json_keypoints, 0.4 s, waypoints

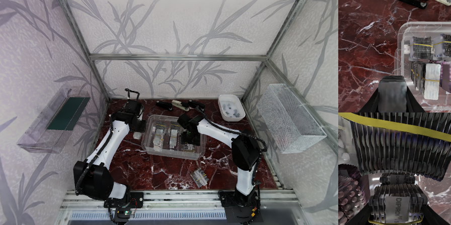R 294 -60 68, 7 1 -100, -13 -99 -2, 63. L 337 236 186, 43 -6 -90, -13 -99 0, 37. Camera -120 76 883, 63 -1 -77, -1 -100 1
{"right": {"points": [286.0, -61.0, 187.3, 299.4, -18.6, 68.3, 288.2, -101.0, 66.7]}, "left": {"points": [285.5, 242.7, 294.5, 333.4, 207.8, 186.3, 341.0, 264.1, 186.4]}}

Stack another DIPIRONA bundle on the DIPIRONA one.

{"right": {"points": [286.8, -60.8, 177.7, 299.9, -40.9, 58.2, 293.8, -82.7, 58.1]}, "left": {"points": [285.4, 242.8, 294.4, 334.3, 214.5, 186.3, 340.1, 257.5, 186.4]}}
